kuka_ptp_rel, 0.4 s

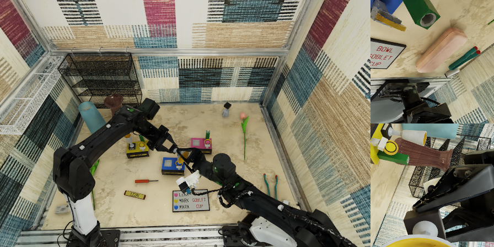R joints 39 57 23 25 -15 -102, 249 -55 221, 59 79 -17, -3 22 97, 91. L joints -32 109 102 -66 41 -76, 298 -10 212, -17 -67 -72, 65 -63 42, 31. Camera -116 -60 887, 62 -1 -78, -3 -100 -1

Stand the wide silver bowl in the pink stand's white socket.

R: PTP_REL {A1 0.00, A2 0.30, A3 -0.37, A4 0.63, A5 0.00, A6 -0.01}
R: GRIP(92.2)
L: PTP_REL {A1 0.00, A2 0.00, A3 0.17, A4 0.00, A5 0.00, A6 -0.05}
L: GRIP(0.0)
